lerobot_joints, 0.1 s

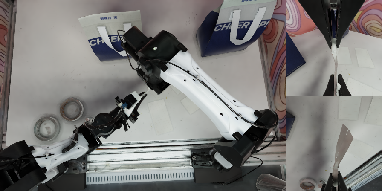R joints 42 112 108 -87 0 92, 274 -64 176, -1 -1 -100, -77 -63 1, 8. L joints -57 94 22 61 -6 -1, 238 -26 130, 63 -75 -20, -77 -64 0, 8. Camera 128 -26 773, 17 0 -99, -4 -100 -1
{"right_j1.pos": 41.5, "right_j2.pos": 112.3, "right_j3.pos": 107.9, "right_j4.pos": -86.6, "right_j5.pos": 0.2, "right_j6.pos": 92.0, "right_grip.pos": 9, "left_j1.pos": -56.6, "left_j2.pos": 93.9, "left_j3.pos": 21.6, "left_j4.pos": 60.8, "left_j5.pos": -6.0, "left_j6.pos": -0.6, "left_grip.pos": 9}

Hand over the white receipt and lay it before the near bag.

{"right_j1.pos": 41.6, "right_j2.pos": 112.2, "right_j3.pos": 107.8, "right_j4.pos": -86.6, "right_j5.pos": 0.0, "right_j6.pos": 91.9, "right_grip.pos": 0, "left_j1.pos": -56.6, "left_j2.pos": 94.0, "left_j3.pos": 21.9, "left_j4.pos": 61.5, "left_j5.pos": -5.8, "left_j6.pos": -0.4, "left_grip.pos": 0}
